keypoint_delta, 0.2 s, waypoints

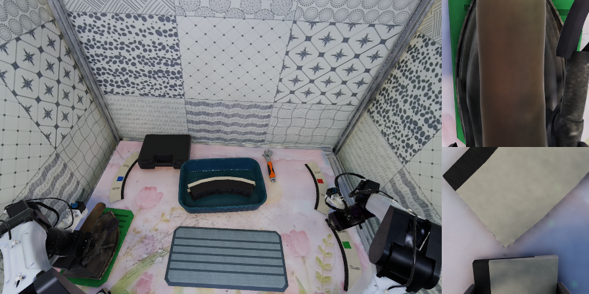R 474 807 371, -7 98 19, 95 0 33, 56. L -430 708 242, 3 97 23, 100 -2 -7, 79. Camera 820, 2 72 69, 100 -2 0

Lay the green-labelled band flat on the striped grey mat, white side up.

R495469494514500503482500493 L500500500495500500504500500
